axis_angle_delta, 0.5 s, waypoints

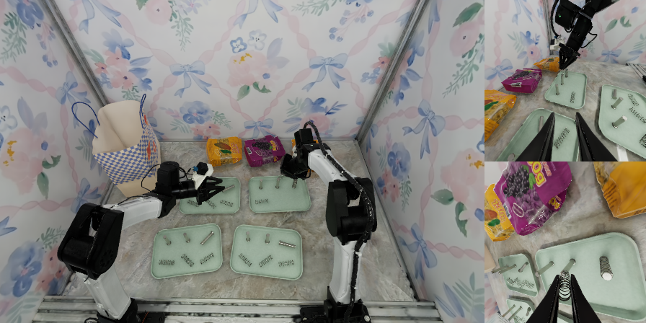R 490 -216 96, 37 31 -88, -27 -87 -42, 16. L 398 34 158, 28 -93 -25, -95 -30 1, 30. Camera -103 -56 878, 64 1 -76, -3 -100 -3

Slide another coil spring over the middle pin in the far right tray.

right position: -0.1 0.8 0.1; rotation: 0.03 0.00 1.00 0.9; gripper: 0.0
left position: 0.0 0.0 0.0; rotation: -0.03 0.79 0.61 0.1; gripper: 3.1
